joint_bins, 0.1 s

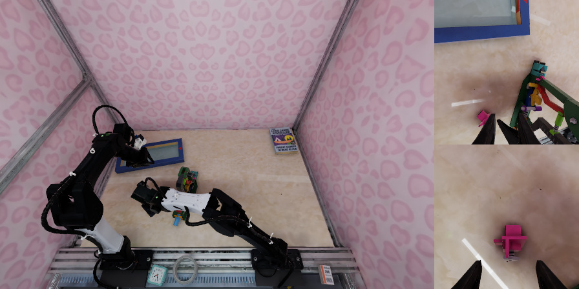R joints 70 137 113 -38 12 20, 225 227 52, 34 37 -86, 74 -67 0, 60. L joints 2 98 88 -65 22 -8, 368 251 177, 22 -38 -90, 7 -91 40, 26. Camera -114 -80 884, 64 1 -77, 0 -100 -2

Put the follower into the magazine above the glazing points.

128 128 128 128 128 128 163 128 128 128 128 128 128 66
